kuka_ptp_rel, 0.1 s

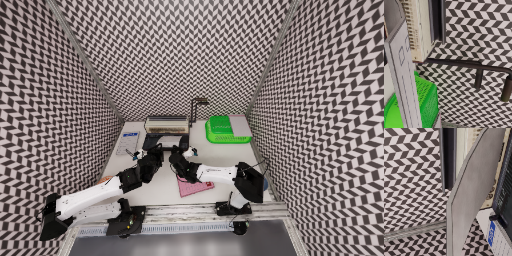R joints 64 88 52 17 45 108, 297 24 223, 93 28 -24, -25 1 -97, 2. L joints -60 59 44 -5 -46 -107, 267 95 273, 95 -20 -25, 25 -1 97, 36. Camera -126 -61 883, 65 -3 -76, -5 -100 0

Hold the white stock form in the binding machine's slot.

R: GRIP(0.0)
L: PTP_REL {A1 0.84, A2 1.80, A3 -1.02, A4 3.02, A5 0.90, A6 0.45}
L: GRIP(36.4)
